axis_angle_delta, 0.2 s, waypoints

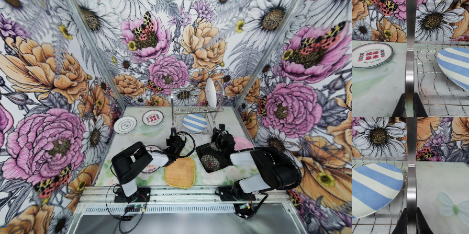R 382 -242 117, 97 6 -24, 6 -100 0, 12. L 355 67 119, 97 5 -23, 6 -100 2, 12. Camera -65 57 796, 65 -1 -76, -1 -100 0

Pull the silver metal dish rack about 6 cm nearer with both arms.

right position: -0.8 0.5 -0.3; rotation: -0.04 0.53 0.85 1.8; gripper: 0.0
left position: -0.9 1.0 -0.4; rotation: 0.63 0.41 0.66 2.4; gripper: 0.0
